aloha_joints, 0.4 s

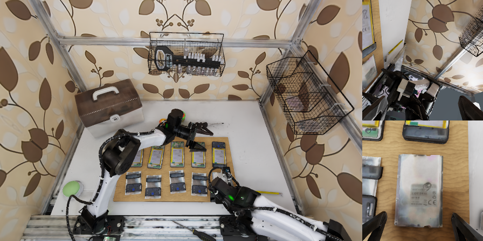R joints 53 41 17 -48 23 49, 137 -229 37, 49 0 -87, 0 -100 0, 88. L joints -38 131 89 23 71 -95, 320 -157 165, -35 -93 -10, 33 -23 92, 90. Camera -123 -33 894, 61 0 -79, 0 -100 1
[-0.670, 2.285, 1.557, 0.403, 1.240, -1.656, 0.99, 0.930, 0.719, 0.305, -0.835, 0.408, 0.860, 0.96]

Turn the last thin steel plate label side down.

[-0.670, 2.285, 1.557, 0.403, 1.240, -1.656, 0.98, 0.926, 0.746, 0.253, -0.746, 0.410, 0.865, 0.97]
